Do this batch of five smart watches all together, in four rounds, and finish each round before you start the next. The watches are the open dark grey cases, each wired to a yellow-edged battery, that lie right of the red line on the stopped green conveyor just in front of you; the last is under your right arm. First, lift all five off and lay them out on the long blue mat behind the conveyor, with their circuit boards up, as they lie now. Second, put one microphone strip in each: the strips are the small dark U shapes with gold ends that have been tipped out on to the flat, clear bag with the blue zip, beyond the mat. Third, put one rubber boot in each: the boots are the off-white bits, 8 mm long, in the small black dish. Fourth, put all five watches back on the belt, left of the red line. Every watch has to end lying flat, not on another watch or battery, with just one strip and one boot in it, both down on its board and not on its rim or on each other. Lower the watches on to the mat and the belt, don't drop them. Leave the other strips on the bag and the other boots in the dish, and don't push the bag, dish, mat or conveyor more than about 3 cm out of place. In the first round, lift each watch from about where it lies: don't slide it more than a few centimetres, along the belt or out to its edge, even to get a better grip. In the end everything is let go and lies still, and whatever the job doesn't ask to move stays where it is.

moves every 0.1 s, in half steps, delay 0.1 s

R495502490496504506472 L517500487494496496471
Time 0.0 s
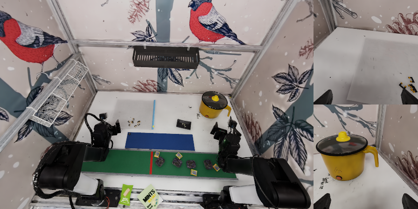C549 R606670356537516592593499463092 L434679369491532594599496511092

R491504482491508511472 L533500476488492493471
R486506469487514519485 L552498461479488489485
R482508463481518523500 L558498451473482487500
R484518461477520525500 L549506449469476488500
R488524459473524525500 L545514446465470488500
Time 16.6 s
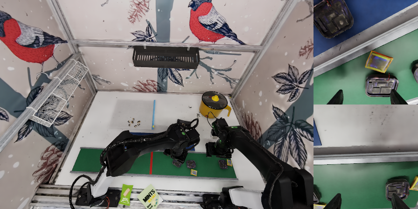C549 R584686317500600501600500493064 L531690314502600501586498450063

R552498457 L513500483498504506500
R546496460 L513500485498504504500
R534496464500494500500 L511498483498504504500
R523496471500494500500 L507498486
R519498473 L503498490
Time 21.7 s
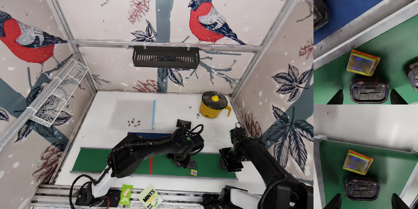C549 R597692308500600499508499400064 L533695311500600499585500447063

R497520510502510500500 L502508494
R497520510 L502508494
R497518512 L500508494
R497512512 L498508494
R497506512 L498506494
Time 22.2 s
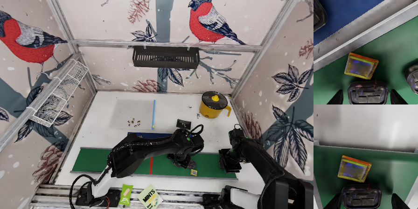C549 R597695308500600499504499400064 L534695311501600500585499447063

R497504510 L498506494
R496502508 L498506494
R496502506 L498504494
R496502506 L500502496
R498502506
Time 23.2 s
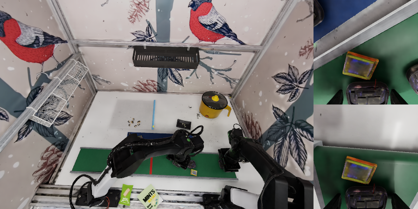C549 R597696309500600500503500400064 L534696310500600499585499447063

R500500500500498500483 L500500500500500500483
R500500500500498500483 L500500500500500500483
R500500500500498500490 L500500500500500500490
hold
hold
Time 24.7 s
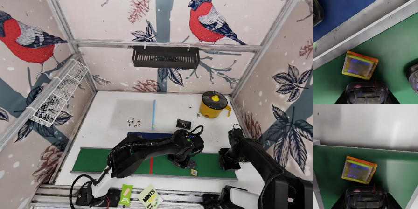C549 R597695309500600499503499400049 L534695310500600499585499447049

R473464523504474500490 L502450502
R465472526502464500490 L496448500
R458482530500456500490 L486450505500498500490
R456486536500452500490 L479452511500494500490
R454490538502452500490 L461458526502488500490
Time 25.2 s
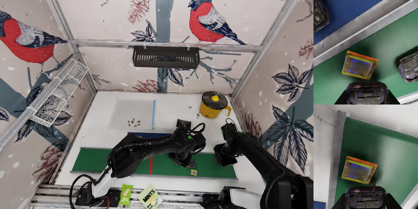C549 R589690314500600499527499404049 L534691311499600499585500447049

R454488540502452500490 L448456543502480498490
R454488544504450500490 L433458558502472496490
R454488548506450500490 L425462564504470496490
R470490538506466500490 L448468543504478494490
R470490538506466500490 L454472540504480494490
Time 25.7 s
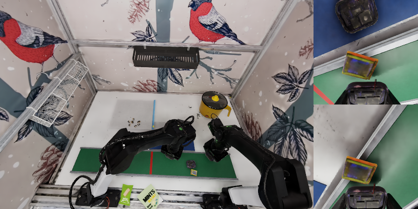C549 R579690320500600498556498417049 L521689320497600497592502461049

R466490542506462500490 L452474545506478494490
R472488538506468500490 L462474536506482494490
R470488540506464502490 L452474547506478494490
R466488542506462502490 L449472553506476492490
R472490536504468500490 L458474540506482494490
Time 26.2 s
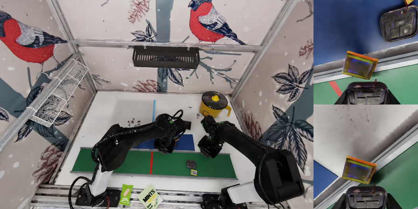C549 R573690324500600498572499431049 L513689327497600497596502472049

R466492538504464500490 L452474545506480494490
R464492538504460500490 L450474547506478494490
R470490534504468502490 L460476536506484494490
R468490536504464502490 L452476543506480494490
R464490538504460502490 L448480547508478494490
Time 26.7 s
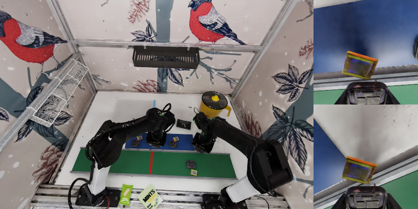C549 R567690329500600498585499447049 L504689334497600496599502484049

R452490545504452500490 L452488543506478496490
R448490545504448500490 L456496540508480496490
R452494541502448500490 L473506527508488496490
R458498538502448500490 L485516517508494496490
R466506532502452500490 L493520514508498496490
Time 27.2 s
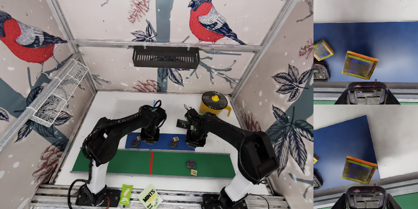C549 R557691336499600499596500474049 L496692340498600496600502495049

R471512528502458500490 L499524514508498496490
R479522523502472500490 L499526514508498496490
R483526523504484500490 L499526514506498496490
R487528523504492502490 L497524512
R489522521506496502490 L497518512
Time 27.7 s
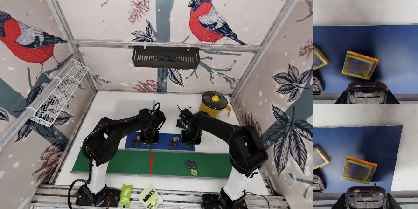C549 R553696339500600498600500493049 L495698341499600498600501496049

R493520514 L497516510
R497520510 L496514508
R498522506 L494514506
R500524506 L494514504
R500524506 L494514504
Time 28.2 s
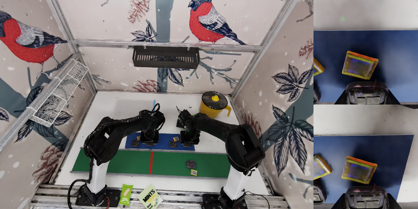C549 R552699340499600499600501494049 L496700341500600499600500496049

R500522506 L494514504
R500514506 L492510504
R500508506 L492506502
R500504506 L492504502
R500504506 L492504502
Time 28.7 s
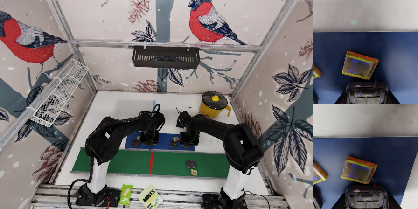C549 R552701340499600499600501494049 L496702341500600499600500496049

R500504506 L492504502
R500504506 L492504502
R500504504 L492504502
R500504504 L492504502
R500504504 L492504502
R500504504 L492504502
R500504504 L492504502
R500500504 L492500502
R500498502 L492498502
R500498502500500500516 L492498502500500502515
R500498502500500500516 L492498502500500502515
R500496502500500500512 L494498502500500502512
R500492500 L496498502
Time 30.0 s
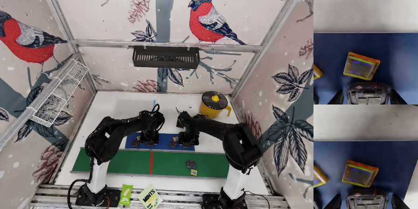C549 R552702341500600500600500495063 L495702342500600498600500497062

R500492500 L496498502
R500492500 L498498502
R500474500 L498478502
R500456500 L498460502
R500434500 L498440504
R500418498 L500420506
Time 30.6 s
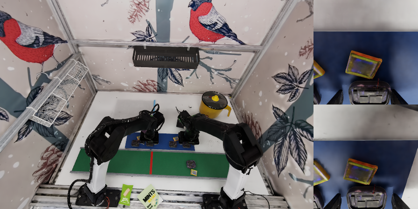C549 R552700341500600499600500495064 L495701341499600498600501497063

R503414472 L481420525
R505418448502498500500 L462424542
R506440420500496500500 L443442557
R509466403 L437458563
R513486395496498498500 L439472563502506500500
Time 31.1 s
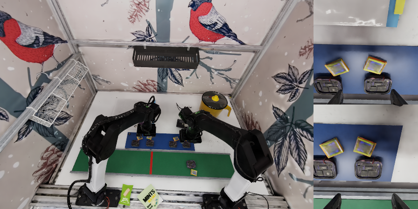C549 R551688334499600501600501499064 L488691351500600499600500500063

R510492423 L460482544502508500500
R506492430500500500500 L460492544500508502470
R506492430 L458498548498508502470
R507496413502500502500 L451496561498508502484
R505494434 L457494550
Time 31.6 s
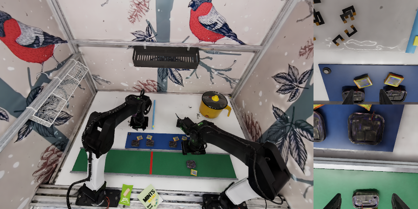C549 R552688319501600498600499503064 L479690361500600500600500498034

R504500456 L458494546498506500500
R503508474502504502500 L464496540498506500500
R503514476 L466498544498506500500
R501510480 L468500538
R499506486504504504500 L473500529
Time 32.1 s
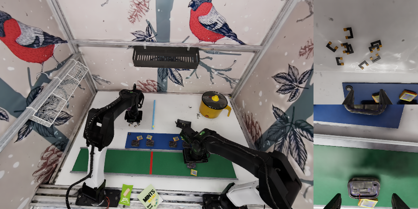C549 R553690310502600498600499504064 L469690373500600500600500498034

R497500490504504504500 L487498517
R498498494504504504500 L493502510
R498496496504504504500 L494506508
R500496496504504504500 L495510510
R502496494 L495510512
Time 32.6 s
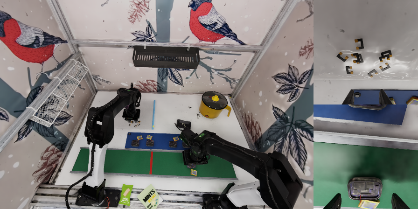C549 R553691310501600498600499504064 L467692375500600498600500497034

R502494494 L495510514
R500494496 L497508518
L499506518
L501502516
L503498514
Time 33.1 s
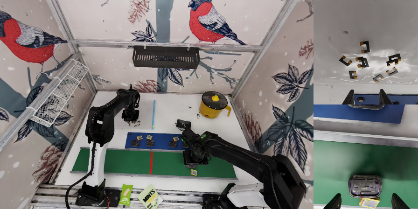C549 R553690309499600500600500503064 L465694375499600496600501497034

L505496514
L505494512
L505496512
L502498506
hold
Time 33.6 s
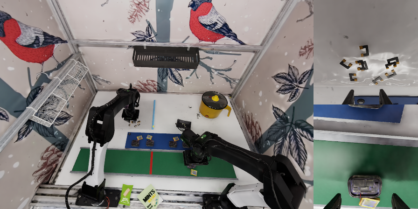C549 R553690309500600500600500502064 L465694376500600498600500496034

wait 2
R498508498
R498516498502500502500
R496520498504502504500
R494516500504502504500
R492512506506502504500
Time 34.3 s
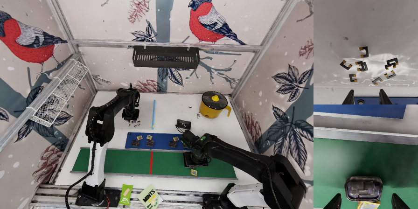C549 R553693308500600500600500503064 L465694377500600499600500496034

R492512508504502504500
R494510506
R496510506
R496508506
R498508504
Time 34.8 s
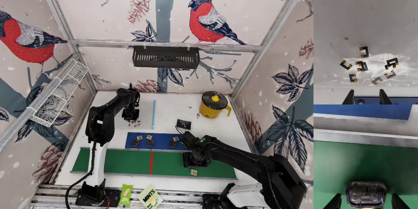C549 R553694308498600502600502502064 L465694377500600499600500496034

R500506502
R500506502
R500506502
R500504502
R500504500
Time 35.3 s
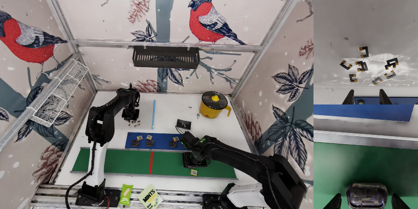C549 R552695309498600502600502502064 L465694377500600499600500496034

R502504500
hold
hold
hold
hold
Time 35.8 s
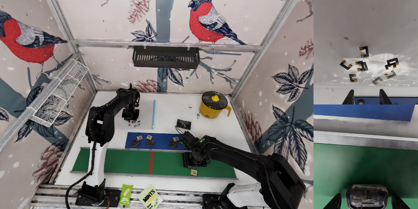C549 R552695309498600502600502502064 L465694377500600499600500496034

hold
R500500500500500500482
R500500500500500500482
R500500500500500500491
hold
hold
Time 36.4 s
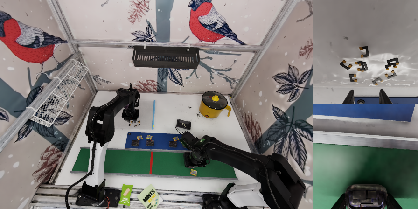C549 R552695309498600502600502502050 L465694377500600498600500496034

hold
R500500500500500500490
R500500500500500500490
R500500500500500500491
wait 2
R500484500
R500468500
R489458513
R473450529
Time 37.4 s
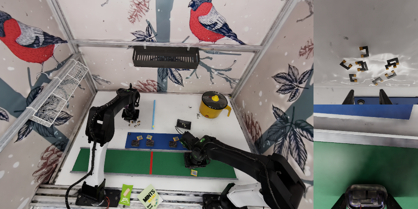C549 R553694308499600501600501502049 L465694377500600498600500496034

R455458550
R445476559500504500490
R443488561
R439490563
R437488563500502500490
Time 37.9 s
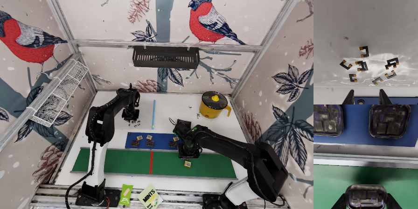C549 R544690319499600501600501500049 L465694377500600498600500496034

R435488563
R454488542
R456490540498502500490
R452488543
R439490557498502498490
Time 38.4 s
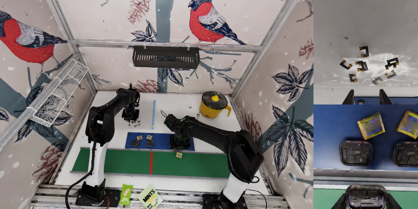C549 R534690331499600501600501498049 L465694377500600498600500496034

R454492540
R456492534
R454490536496502498490
R441490553
R456492536
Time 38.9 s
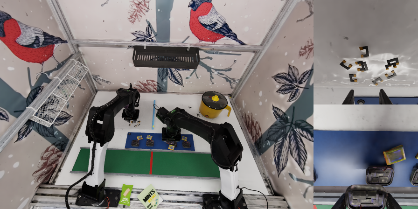C549 R524690343499600501600501496049 L465694377500600498600500496034

R461504528
R465510524494502494490
R459510528
R471524516
R488528499
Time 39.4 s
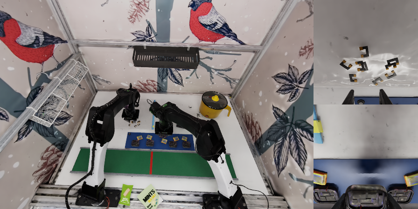C549 R515693352499600501600501494049 L465694377500600498600500496034

R492528494
R492524496
R492526496
R492528494
R492526494
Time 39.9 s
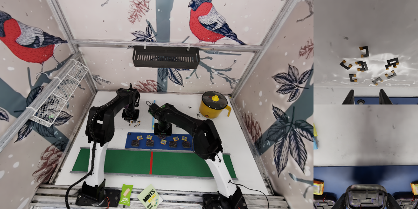C549 R515697352500600499600500494049 L465694377500600498600500496034

R492526494
R492526494
R492526496
R492520496
R492514496
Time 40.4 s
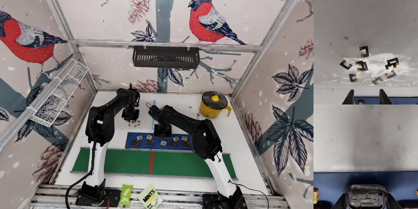C549 R515700352500600499600500494049 L465694377500600498600500496034

R492508494
R494508494
R494506494
R498506496
R498504496
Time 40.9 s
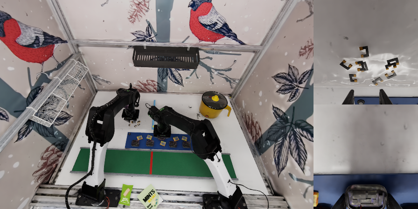C549 R514701352500600500600500494049 L465694377500600498600500496034

R498504496
R498504496
R498504498
R500504498
R500504498
R500504498
R500504498
R500504498
R500504498
R500504498
R500500498
R500498498
R500498498500498500516
R500498498500498500516
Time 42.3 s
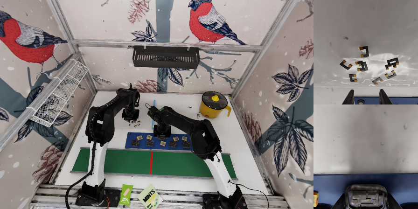C549 R514701352501600500600499494050 L465694377500600498600500496034

R500496500500500500512
R500492502
R500492502
R500492502
R500472502 L501508522500496500486
R500450502 L500516544500490500486
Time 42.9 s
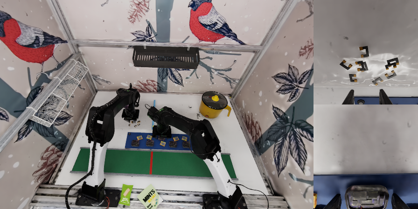C549 R514702351501600499600499495064 L465694377500600499600500496031

R500422504 L501522562502486500493
R500400506 L499524562500482500500
R506416502 L498514536496484500500
R530422494 L499502516496490500500
R554426489 L498496496496494502500
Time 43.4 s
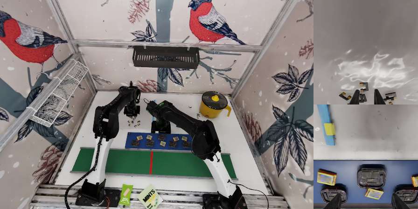C549 R512691352500600499600500495064 L466699389500600501600500503021

R550430493 L498494492
R566432499 L500494496
R586442504506500506500 L500494496
R604452505506500506500 L502494498
R573454516510500507500 L502494500
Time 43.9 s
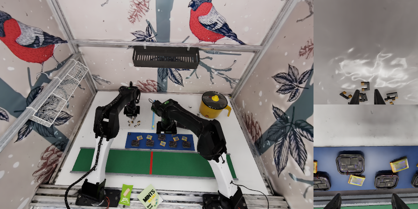C549 R522687348503600494600496495064 L465699388500600499600500505021

R565456521515498509500 L502494502
R567462517514496507500 L502496504
R587466507512496505500 L502498502
R567462515514498507500 L502498502
R571460520514500507500
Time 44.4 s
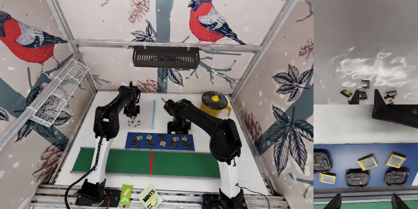C549 R537686347503600493600497495064 L465698388500600499600500505021

R573464518514498507500
R589468509512496505500
R569466510512496505500
R571464512514496505500
R575466512514496505500
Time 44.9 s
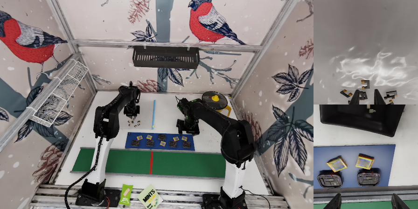C549 R552685348501600493600498493064 L465698388500600499600500505021

R590470505512496503500
R573468508512498503500
R573468510514496503500
R577470508514494501500
R590472503512494501500
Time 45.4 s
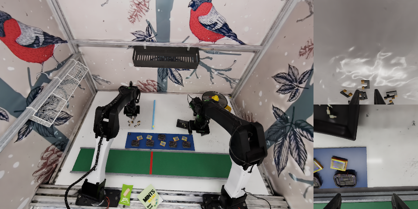C549 R565685348500600494600499493064 L465698388500600499600500505021

R572472506512498501500
R574472506512496501500
R578472504512496499500
R590472501512494499500
R574472502512496499500
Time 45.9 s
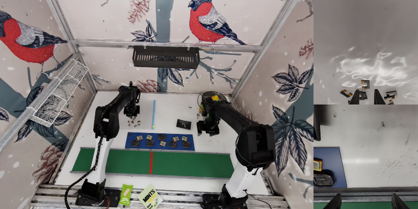C549 R579685348499600494600500493064 L465698388500600499600500505021

R570474502512496499500
R566478501512494499500
R566480501512494499500
R564480501512496497500
R554478503512496497500
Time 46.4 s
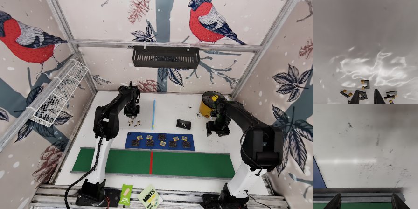C549 R592685347499600494600501493064 L465698388500600499600500505021

R536476504512496497500
R530482502512496497500
R526486503512498497500
R526490501510500497500
R526492503510500497500
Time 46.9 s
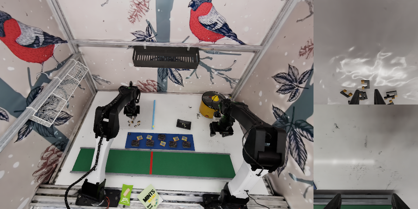C549 R596686347499600495600501495064 L465698388500600499600500505021

R526492503510500497500
R526494503510500497500
R522492503510500497500
R518488503510500497500
R516486503510500497500
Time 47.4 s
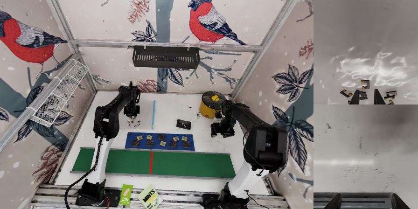C549 R599688347499600496600501495064 L465698388500600499600500505021

R514484503508500498500
R514482503508502498500
R514482503508502498500
R514482501508502498500
R508484502508500498500
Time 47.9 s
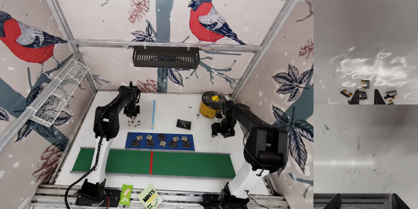C549 R600688347499600497600501495064 L465698388500600499600500505021

R504488502
R502496500
hold
hold
hold
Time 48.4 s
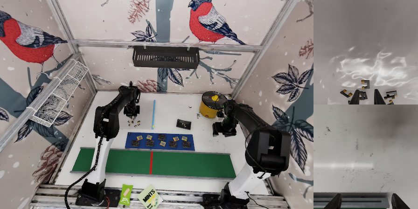C549 R600686347499600500600501495064 L465698388500600499600500505021

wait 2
L498508498498494500500
L498514498498490500500
L498520496498488500500
L498520496500488500500
L500520500500490498500
L500516506502494498500
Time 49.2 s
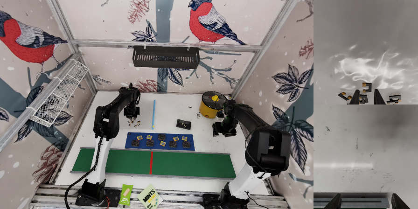C549 R600686347499600500600501495064 L465702386499600496600501509021

L503508510504496498500
L502510508504496498500
L502514508
L502512508
L502512508
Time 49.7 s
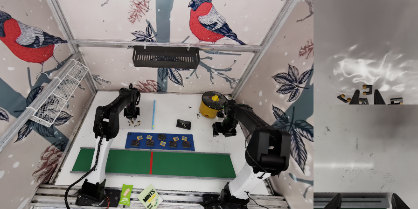C549 R600686347499600500600501495064 L465702386499600497600501510021

L500512508
L502512508
L500512508
L502512508
L502512508
L502512508
L500508508502498498485
L500502508502498498485
L498502504502498500494
hold
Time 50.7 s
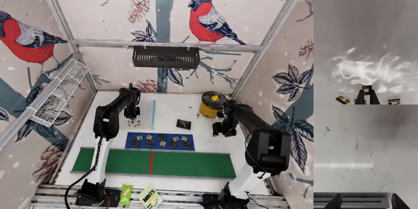C549 R600686347499600500600501495064 L465702387500600499599500510010

L498492500
L498482500
L498470500
L498458502
L508452500
L518452493
